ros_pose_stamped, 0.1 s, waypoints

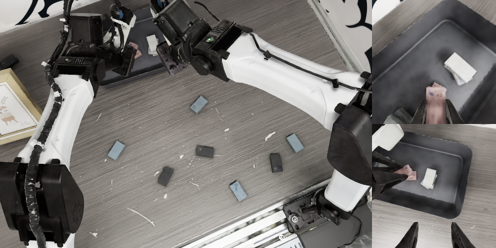R 466 -112 125, 55 9 -83, 17 -98 0, 40. L 547 -16 50, 41 -50 -76, -77 -64 1, 21. Camera 147 -5 760, 22 -10 -97, -40 -92 0
right_pose: {position: {x: 0.4664, y: -0.1116, z: 0.1253}, orientation: {x: -0.953, y: -0.084, z: -0.290, w: 0.024}}
right_gripper: {position: 0.0396}
left_pose: {position: {x: 0.5473, y: -0.0156, z: 0.0502}, orientation: {x: 0.851, y: -0.397, z: 0.310, w: 0.152}}
left_gripper: {position: 0.0212}

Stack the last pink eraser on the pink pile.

right_pose: {position: {x: 0.4665, y: -0.1115, z: 0.1250}, orientation: {x: -0.953, y: -0.084, z: -0.290, w: 0.023}}
right_gripper: {position: 0.0406}
left_pose: {position: {x: 0.5470, y: -0.0157, z: 0.0527}, orientation: {x: 0.851, y: -0.399, z: 0.308, w: 0.149}}
left_gripper: {position: 0.0408}
